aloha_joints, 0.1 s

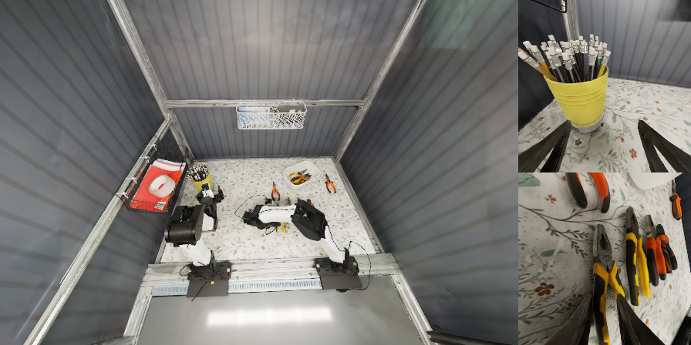R joints 63 131 91 -71 39 74, 247 -43 22, 43 -53 -73, -17 -84 51, 31. L joints 1 99 19 70 -11 -3, 401 344 117, 96 21 -16, 22 -97 4, 89. Camera -119 76 884, 64 -2 -77, -4 -100 0
[0.020, 1.723, 0.338, 1.228, -0.200, -0.060, 1.00, 1.099, 2.280, 1.582, -1.233, 0.684, 1.286, 0.34]

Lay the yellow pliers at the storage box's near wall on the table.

[0.020, 1.723, 0.338, 1.228, -0.200, -0.060, 1.00, 1.101, 2.282, 1.603, -1.231, 0.678, 1.293, 0.35]
